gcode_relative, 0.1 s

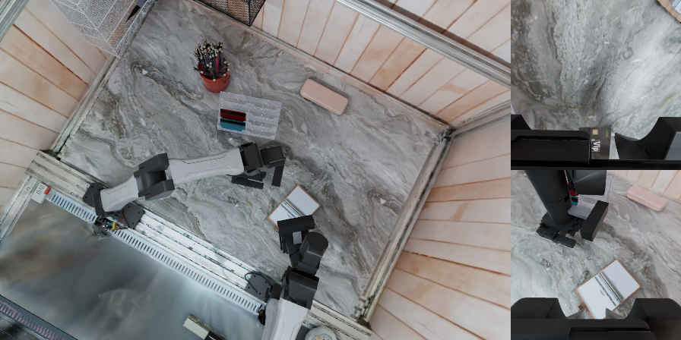R 203 -235 119, 54 44 -72, 63 -78 -1, 31. L 303 0 20, -1 0 -100, -96 -28 0, 68. Camera 188 -124 1182, 12 6 -99, 47 -88 0

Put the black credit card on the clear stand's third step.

T1 G91 G1 X0.0 Y0.0 Z0.0 A0.0 B0.0 C0.0 S30.3
T2 G91 G1 X-0.3 Y0.2 Z-0.4
